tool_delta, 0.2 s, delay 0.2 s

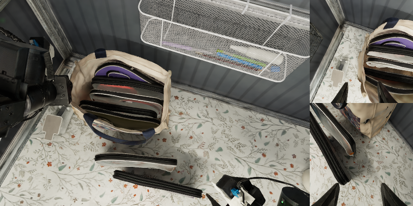R 181 554 4, -45 69 57, 71 -11 70, 64. L -237 468 252, -3 79 61, 100 0 4, 42. Camera 779, 2 92 40, 100 -3 0

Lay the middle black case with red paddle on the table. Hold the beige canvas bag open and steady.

R541454516535487474500 L498498498501499499499
